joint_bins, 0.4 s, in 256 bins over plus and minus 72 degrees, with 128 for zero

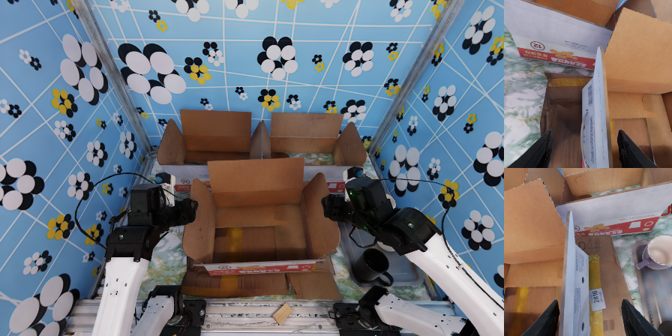R joints 37 57 68 -56 16 34, 249 -180 288, 70 18 -69, 1 -97 -24, 59. L joints 1 45 56 -52 15 -15, 242 264 266, 72 -24 -65, 0 -94 35, 61. Camera -124 62 886, 64 1 -76, 2 -100 1

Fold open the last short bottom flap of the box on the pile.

130 132 146 108 130 130 161 131 131 143 111 130 130 164
